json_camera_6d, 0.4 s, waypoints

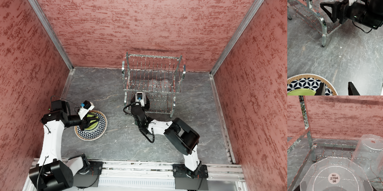R -20 11 979, 0 -77 64, 100 -1 -2, 71. L -262 124 838, 74 0 67, 54 59 -60, 29. Camera 991, 3 -51 -86
{"right": {"position": [-0.020, 0.011, 0.979], "rotation": [-0.024, -0.641, -0.768, 1.000, -0.012, -0.021], "gripper": 0.071}, "left": {"position": [-0.262, 0.124, 0.838], "rotation": [0.391, -0.809, -0.438, 0.544, 0.587, -0.599], "gripper": 0.029}}

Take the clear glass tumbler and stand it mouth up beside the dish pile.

{"right": {"position": [0.036, 0.080, 0.896], "rotation": [0.394, -0.761, -0.515, 0.875, 0.139, 0.465], "gripper": 0.030}, "left": {"position": [-0.162, 0.106, 0.794], "rotation": [0.131, -0.614, -0.779, 0.457, 0.734, -0.502], "gripper": 0.030}}
